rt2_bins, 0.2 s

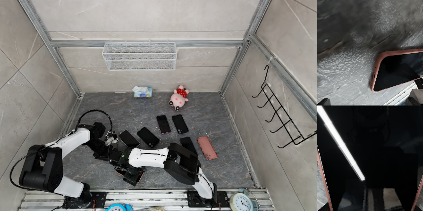R 114 55 19, -2 -5 -100, 90 -43 1, 74. L 186 198 53, -24 -42 -88, -22 -86 47, 79. Camera -117 -57 888, 64 -1 -77, -1 -100 0

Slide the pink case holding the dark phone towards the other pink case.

0 130 106 128 129 127 121 83 133 112 130 136 138 148 2
